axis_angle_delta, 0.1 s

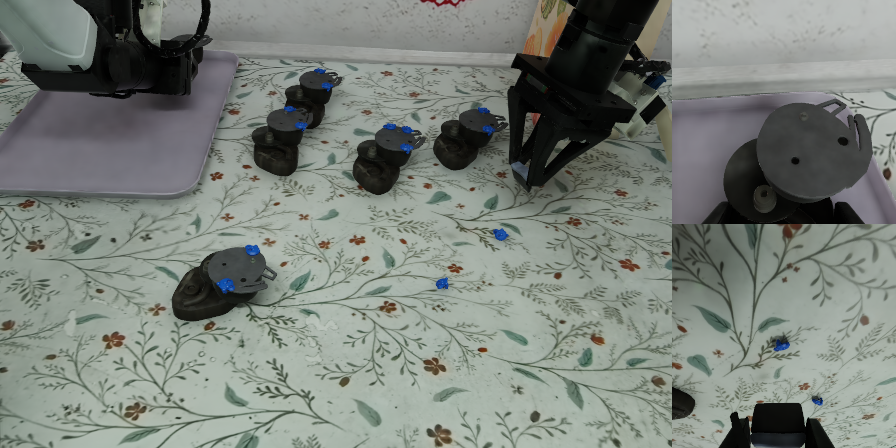R 327 -165 93, -8 23 -97, -94 -33 0, 29. L 621 253 42, 88 -18 -44, -18 -98 4, 54. Camera -141 37 413, 76 -2 -65, -1 -100 3

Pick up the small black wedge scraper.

right position: 0.0 0.0 0.0; gripper: 0.0
left position: 0.3 0.0 0.3; rotation: 0.20 -0.98 0.01 2.2; gripper: 1.3
